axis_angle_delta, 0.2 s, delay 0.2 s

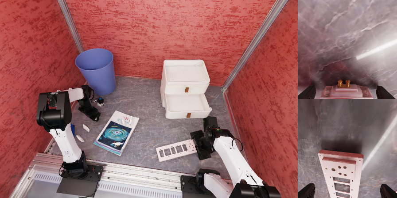R 174 -282 74, 15 12 -98, -93 -32 -18, 85. L 329 374 17, -2 0 -100, -48 -88 1, 79. Camera -114 -32 821, 62 4 -78, 10 -99 2

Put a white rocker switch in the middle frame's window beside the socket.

right position: 0.7 0.4 0.4; rotation: 0.43 -0.85 0.29 3.2; gripper: 8.6
left position: 0.0 0.0 0.0; rotation: 0.00 1.00 0.09 0.1; gripper: 7.9
